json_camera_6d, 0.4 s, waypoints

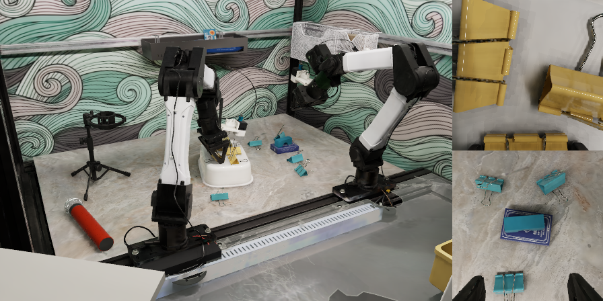R 255 -153 1402, -34 43 83, 86 -20 46, 53. L -29 17 1286, 18 87 45, 39 36 -85, 61. Camera 603, 0 -92 -39
{"right": {"position": [0.255, -0.153, 1.402], "rotation": [-0.369, -0.879, 0.303, 0.864, -0.204, 0.460], "gripper": 0.053}, "left": {"position": [-0.029, 0.017, 1.286], "rotation": [0.904, -0.326, 0.276, 0.388, 0.358, -0.849], "gripper": 0.061}}

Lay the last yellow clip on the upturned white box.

{"right": {"position": [0.255, -0.154, 1.402], "rotation": [-0.369, -0.879, 0.302, 0.864, -0.204, 0.460], "gripper": 0.053}, "left": {"position": [-0.030, -0.055, 1.241], "rotation": [0.835, -0.471, 0.284, 0.488, 0.397, -0.777], "gripper": 0.062}}
